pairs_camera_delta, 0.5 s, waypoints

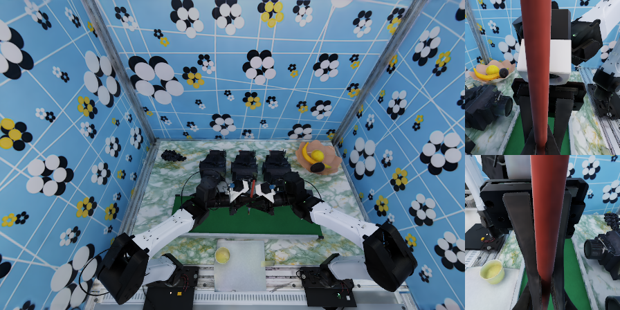R 67 187 764, -97 16 17, -2 -78 63, 19. L 74 164 738, 98 0 21, 13 77 -62, 8. Camera 923, 0 -62 -78

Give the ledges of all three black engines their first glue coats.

R: position x=+0 y=+0 z=+1 rotation rx=-0.2 ry=+0.1 rz=+0.0 grip=-19 | L: position x=+0 y=+0 z=+0 rotation rx=-0.2 ry=-0.1 rz=-0.2 grip=+27
